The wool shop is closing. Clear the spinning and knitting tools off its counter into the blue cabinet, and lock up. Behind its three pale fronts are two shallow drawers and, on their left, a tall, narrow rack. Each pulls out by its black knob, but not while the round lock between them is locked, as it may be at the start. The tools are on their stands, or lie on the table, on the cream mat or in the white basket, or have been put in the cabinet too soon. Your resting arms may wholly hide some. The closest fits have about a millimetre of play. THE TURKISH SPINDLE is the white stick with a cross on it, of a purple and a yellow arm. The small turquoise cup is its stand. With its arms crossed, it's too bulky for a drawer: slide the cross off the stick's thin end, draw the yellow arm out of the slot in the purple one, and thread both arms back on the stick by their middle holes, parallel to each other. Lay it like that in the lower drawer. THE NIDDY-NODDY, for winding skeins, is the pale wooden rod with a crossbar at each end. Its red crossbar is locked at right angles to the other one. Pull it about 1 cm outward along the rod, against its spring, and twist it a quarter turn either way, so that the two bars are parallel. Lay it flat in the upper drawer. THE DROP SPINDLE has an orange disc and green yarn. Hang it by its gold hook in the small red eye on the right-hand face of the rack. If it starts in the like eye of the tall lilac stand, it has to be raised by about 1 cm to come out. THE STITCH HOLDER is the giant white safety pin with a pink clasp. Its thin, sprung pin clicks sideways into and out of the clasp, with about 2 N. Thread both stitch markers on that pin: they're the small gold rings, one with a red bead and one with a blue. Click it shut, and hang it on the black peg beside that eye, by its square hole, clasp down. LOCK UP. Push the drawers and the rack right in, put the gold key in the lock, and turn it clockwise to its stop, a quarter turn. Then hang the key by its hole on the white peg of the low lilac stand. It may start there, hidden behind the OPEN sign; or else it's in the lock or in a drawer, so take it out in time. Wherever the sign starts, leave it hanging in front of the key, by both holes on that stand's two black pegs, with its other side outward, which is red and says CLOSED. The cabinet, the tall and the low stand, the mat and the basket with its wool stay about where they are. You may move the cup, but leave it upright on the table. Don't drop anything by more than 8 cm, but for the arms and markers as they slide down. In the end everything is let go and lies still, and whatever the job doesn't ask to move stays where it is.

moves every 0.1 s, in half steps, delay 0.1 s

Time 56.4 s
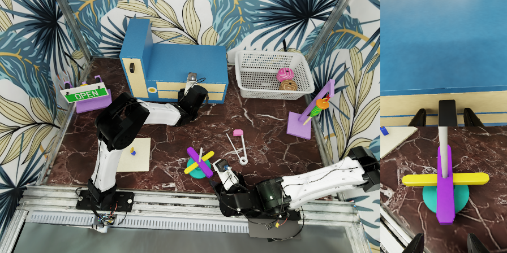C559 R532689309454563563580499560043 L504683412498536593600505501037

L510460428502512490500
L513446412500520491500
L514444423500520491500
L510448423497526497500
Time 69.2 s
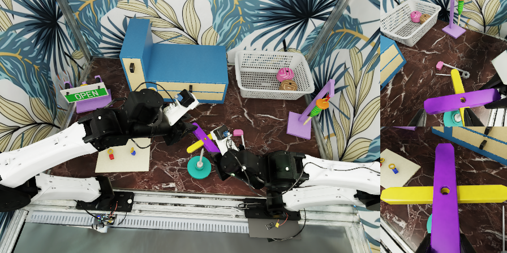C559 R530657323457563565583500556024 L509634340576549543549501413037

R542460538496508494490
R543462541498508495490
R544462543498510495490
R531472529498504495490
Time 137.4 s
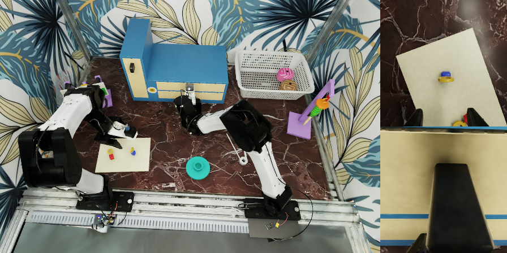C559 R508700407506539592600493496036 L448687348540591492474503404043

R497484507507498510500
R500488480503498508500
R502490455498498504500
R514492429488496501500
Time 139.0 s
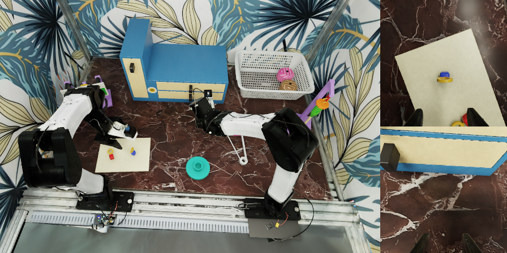C559 R529695379504574567600492502031 L448687347540591492474503404043

R562506423455500504500
R556508428459500504500
R562506424456500505494
R564506419455500504494
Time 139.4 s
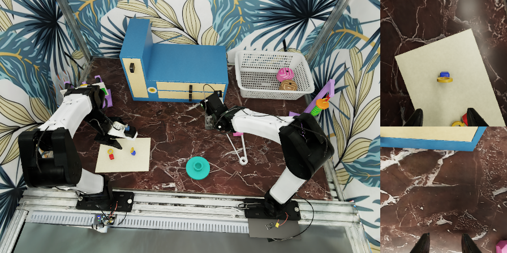C559 R537694372504585553600493503029 L448687347540591492474503404043

R559506425459500504500
R561504422457498503500
R563504416454496501500
R555504424458496501500
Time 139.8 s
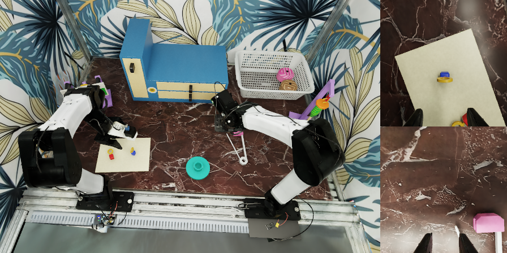C559 R547693364504593536600494502026 L448687347540591492474503404043

R555498426458496501500
R548494430461494505500
R548488436463496504500
R541484446470496504500
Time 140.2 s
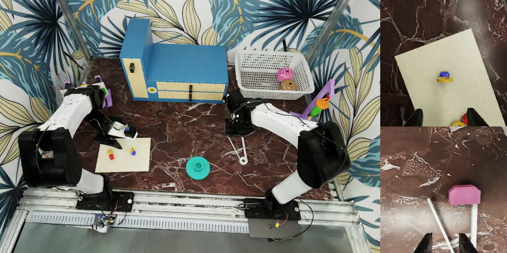C559 R556694356506598518600494502026 L448687347540591492474503404043

R533482455476494505500
R525484463480494506500
R522486466484496506500
R515486472486496507500
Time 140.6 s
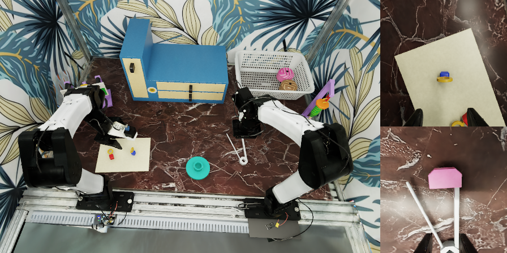C559 R562693353506600508600494503026 L448687347540591492473503404043

R510486476490496507500
R510486478490498507500
R510486478490498507500
R511484479490498507500
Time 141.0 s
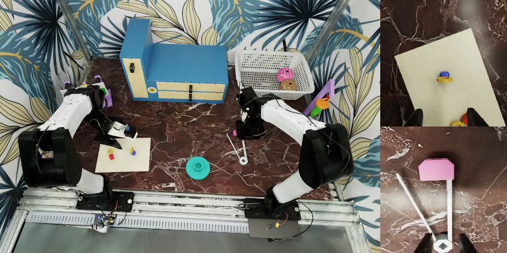C559 R564693351505600504600495504026 L448687347540591492473503404043

R508486482491498505500
R503486484493498506500
R498488484496498505500
R498490486496500505500
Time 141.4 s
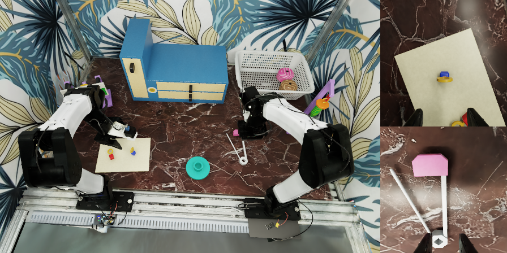C559 R565692351505600502600495505026 L448687347540591492473503404043

R498490486498500505500
R497490488498500505500
R498490490
R499494493
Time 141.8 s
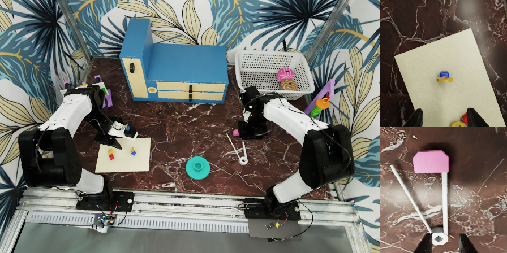C559 R565691350504600501600496505026 L448687347540591492473503404043

R500498496
hold
hold
hold
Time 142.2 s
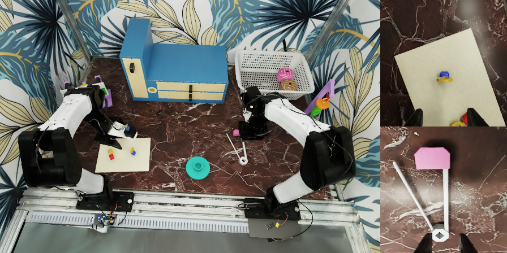C559 R565691349503600500600497505026 L448687347540591492473503404043

R499512508504500502500
R497522516507500505500
R498546514506500507500
R500562509503500508500
R500558504
R498554505498498504500
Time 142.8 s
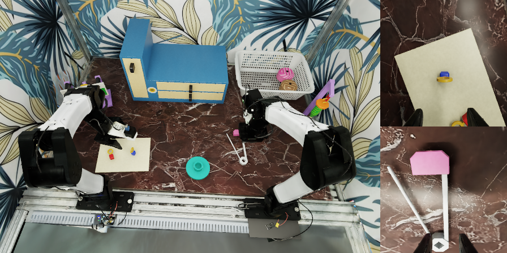C559 R566696349500600502600500504026 L448687347540591492473503404043

R496550505
R498550499
R499546497496500500500
R499540497
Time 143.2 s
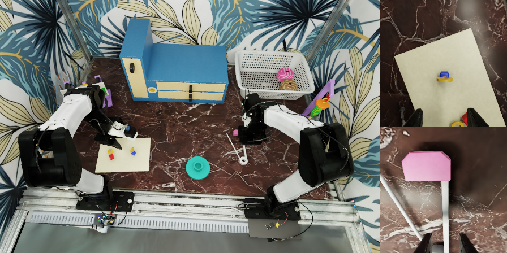C559 R566701349499600502600501505026 L448687347540591492473503404043

R499538497
R501538494
R501534492494500499500
R501532494
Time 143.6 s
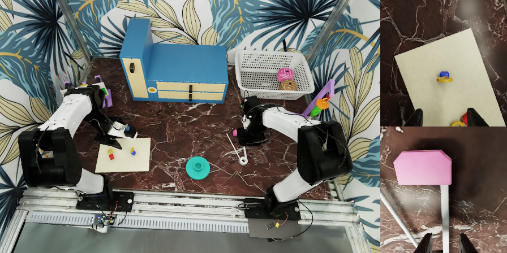C559 R566704349498600501600501505026 L448687347540591492473503404043

R500530496
R500526496
R501524494
R501522494
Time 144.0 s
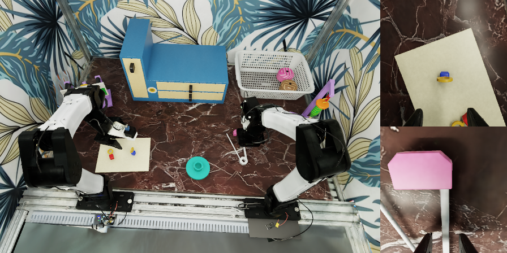C559 R566705350498600501600502505026 L448687347540591492473503404043

R501522492
R501520492
R501520492
R501516494
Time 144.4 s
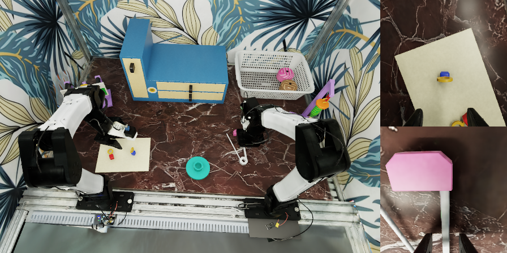C559 R566707349499600500600501505026 L448687347540591492473503404043

R501510498
R500504500
R501504498
R501504498
R501504498
R501504498
R501504498
R501504498
R501504498
R501504498
R501504498
R501504498500500500474
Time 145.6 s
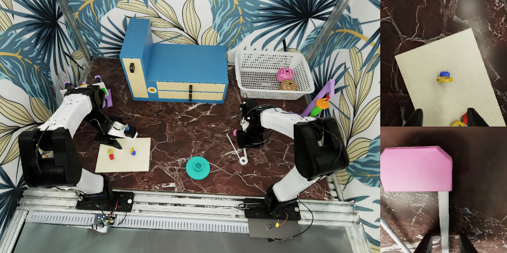C559 R566707349499600499600501505026 L448687347540591492473503404043

R501504498500500500474
R497504497500500500490
R497504497498500499494
R498504495498500499494
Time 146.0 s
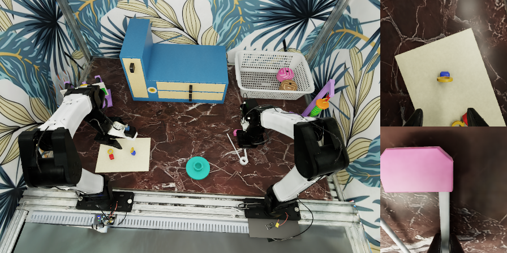C559 R566707349499600499600501505006 L448687347540591492473503404043

R500504496498500499494
R500504496
R500504496
R500504496
R502504496
R502504496
R502504496
R500504496
R500504496
R502504496
R502504496
R502504496
R502504496
R502504496
R501500494
R501496492
R501488494498492499494
R502482496498486499494
R501478498500472500494
R500472500500460500494
R500470500500452500494
R499470502500446500494
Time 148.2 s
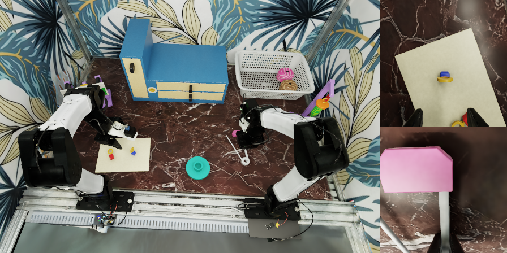C559 R567707348500600498598501520006 L448687347540591492473503404043

R497470507504442502494
R495472511504440502494
R496474514505440502494
R496474514505438502494
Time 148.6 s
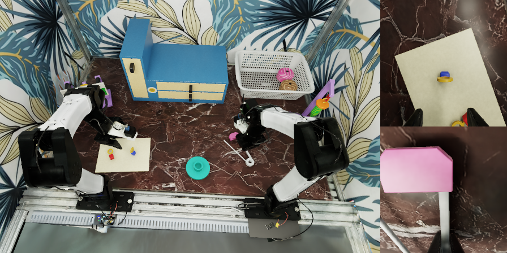C559 R567706347500600496589501545006 L448687347540591492473503404043

R496476514505438502494
R496476514504438502494
R496476514504438502494
R496478514504440502494
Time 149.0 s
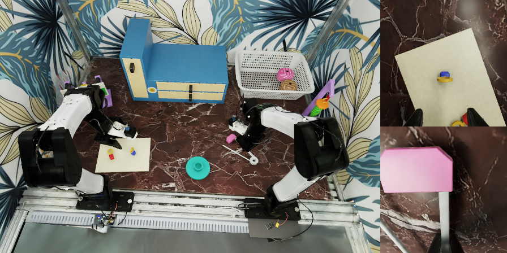C559 R568706348500600497573502568006 L448687347540591492473503404043

R496482509504440502494
R496482509503440499494
R498482510503438499494
R500484511503438499494
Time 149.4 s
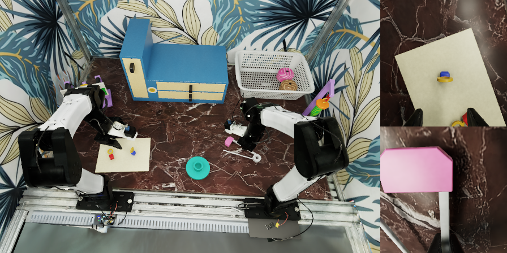C559 R569706348500600497552502585006 L448687347540591492473503404043

R500484511503438499494
R500482511503438499494
R500482511503438499494
R498482510503438499494
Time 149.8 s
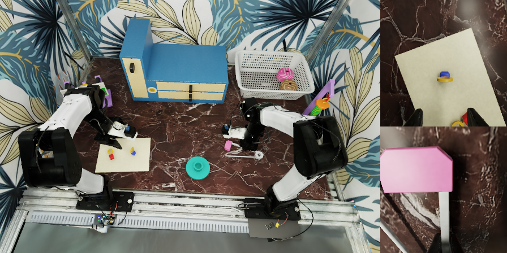C559 R569706349501600498527502596006 L448687347540591492473503404043

R498484510503438499494
R498486510503438499494
R498492510503440499494
R497494512504444500494
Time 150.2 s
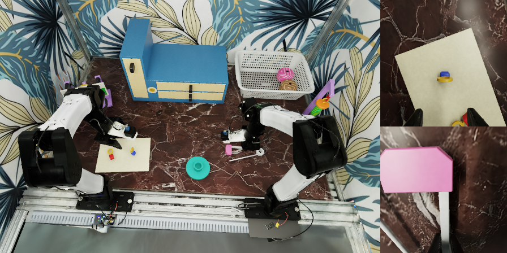C559 R570707349501600498500502600006 L448687347540591492473503404043

R497498512504454500494
R498502510503464499494
R499504506503476499494
R499504502501486498494
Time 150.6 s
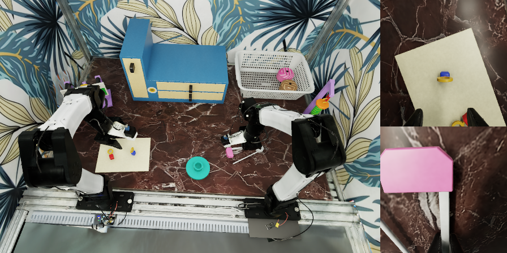C559 R570707351501600499482501598006 L448687347540591492473503404043

R498504504501490498494
R498504504501494498494
R498504504501494498494
R498502504
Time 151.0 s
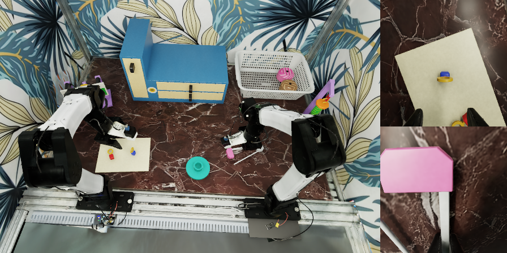C559 R570707351501600499480501598006 L448687347540591492473503404043

R499504502501496498517
R500502500499496497517
R501496494497496497515
R501488498499496497500
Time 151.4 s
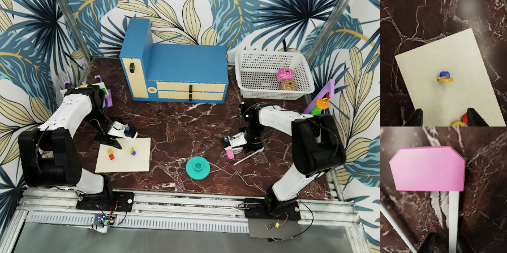C559 R570707349502600496480504598022 L448687347540591492473503404043

R501468498
R499446502
R499422508
R497402516506496501500
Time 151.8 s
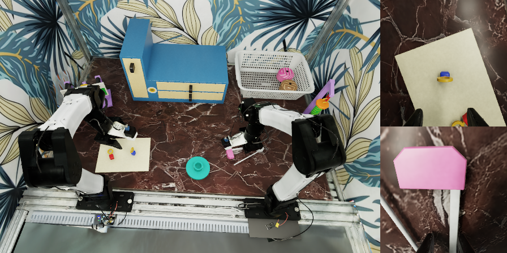C559 R570704350502600495479505598023 L448687347540591492473503404043

R497408516506496501500
R499422506504498500500
R502448495
R504462491
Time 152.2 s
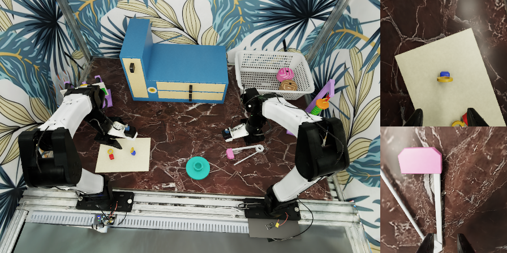C559 R569695353501600499479502598023 L448687347540591492473503404043

R503468493
R501468498
R500468500
R499470502
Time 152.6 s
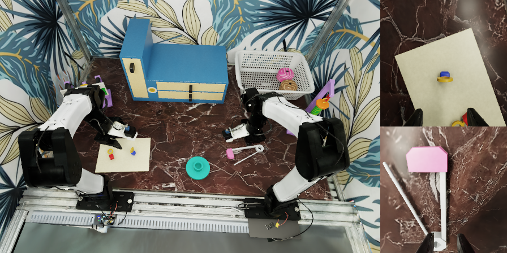C559 R569695352502600497479503598023 L448687347540591492473503404043

R499474502
R500484500
R501494498
hold
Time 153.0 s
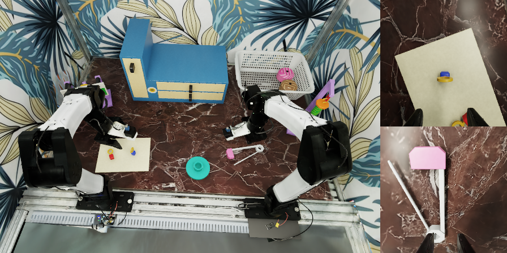C559 R569691352502600499479501598023 L448687347540591492473503404043

hold
hold
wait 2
R499502502503522499500
R499502502501546498500
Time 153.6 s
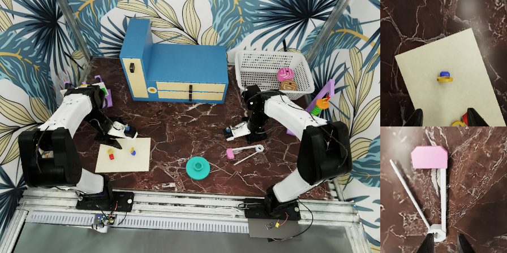C559 R569691352502600499479502598023 L448687347540591492473503404043

R499502502501584498500
R501502503502612496500
R501502503502638496500
R501502503502656496500
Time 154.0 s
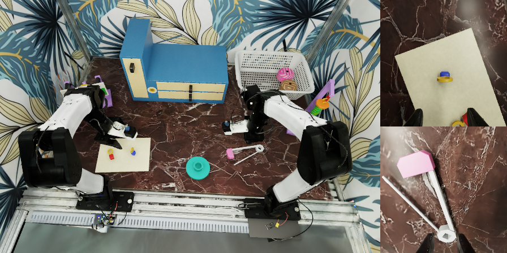C559 R569691351503600498522501598023 L448687347540591492473503404043

R499502502502666496500
R499502502502670496500
R499502502502672496500
R499502502502674496500
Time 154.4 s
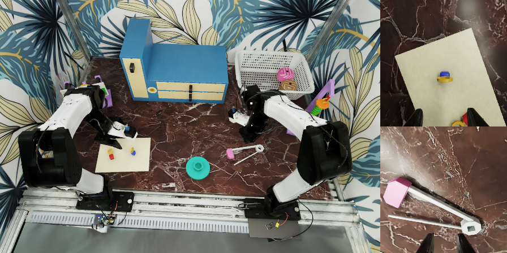C559 R568691349504600496584499555023 L448687347540591492473503404043

R498502504502674496500
R498502504502676496500
R498502504502676496500
R498502504502676496500
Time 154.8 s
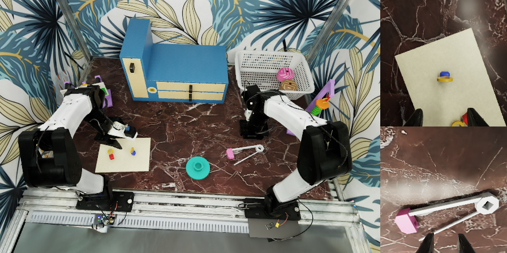C559 R566691349503600494597496478023 L448687348540591492473503404043

R498502504502668496500
R498502504502662496500
R500502504502642496500
R500502504502622496500
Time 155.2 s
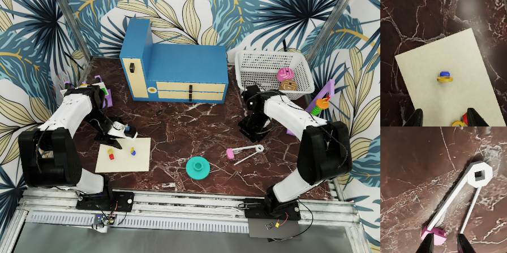C559 R564691351500600493556494417023 L448687348540591492473503404043

R500502504501584498500
R500502504501552498500
R500502504501530498500
R500502504501518498500
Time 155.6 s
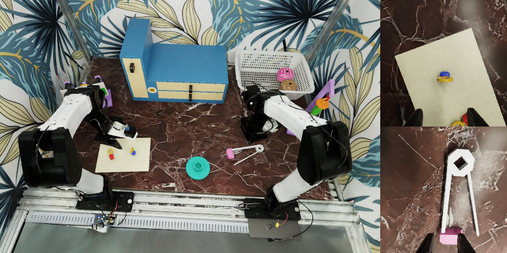C559 R564691352499600494527494404023 L448687348540591492473503404043

R500502504500512500500
R501504503500508500500
R501504503
R501504503
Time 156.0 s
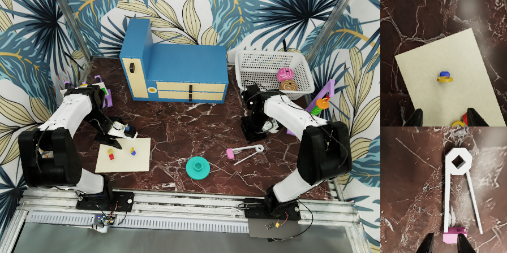C559 R564691352498600494523494403023 L448687348540591492473503404043

R501504503
R501504503
R501504503
hold
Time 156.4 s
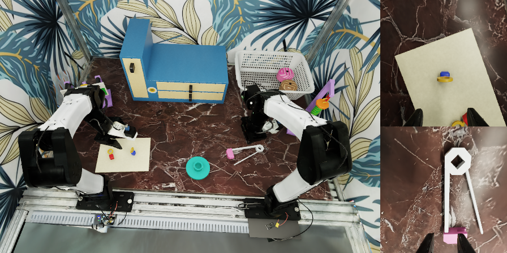C559 R564691352499600494522494403023 L448687348540591492473503404043

hold
hold
hold
hold
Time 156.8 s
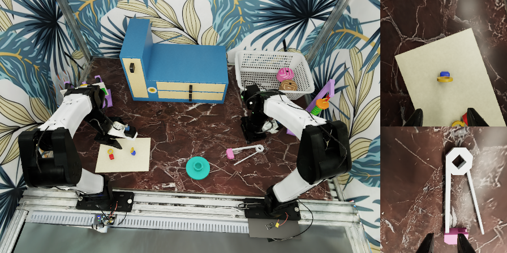C559 R564691352498600494522494403023 L448687348540591492473503404043

hold
R499512506506500501500
R498522514512502503500
R502542505512504503500
R504552495508504501500
R504542495507504503500
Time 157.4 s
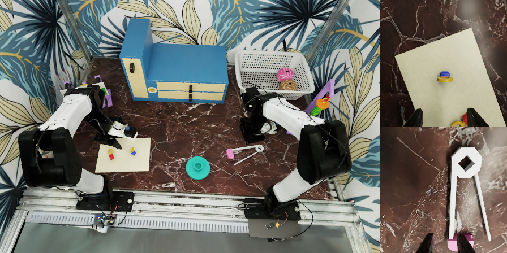C559 R564697352498600496522497403023 L448687348540591492473503404043

R504534500507504503500
R504530502505504502500
R505530498
R504528495
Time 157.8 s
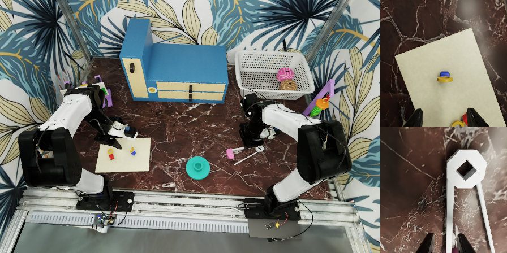C559 R564702352497600499522499402023 L448687348540591492473503404043

R505526493498504499500
R506526492
R507524490
R506522487
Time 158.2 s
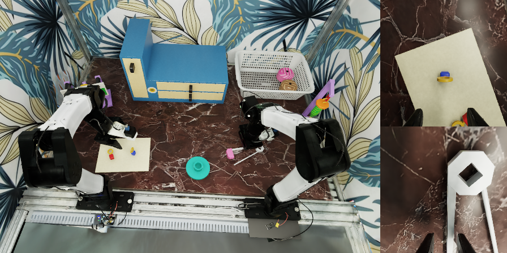C559 R564705352497600499522499402023 L448687348540591492473503404043

R507520490
R505518493
R505514493
R506510492
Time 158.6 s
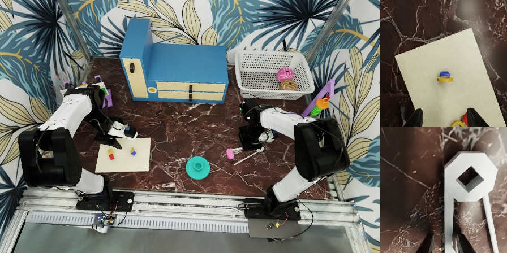C559 R564707352497600499522500402023 L448687348540591492473503404043

R506508492
R507508490
R507508490
R506506492
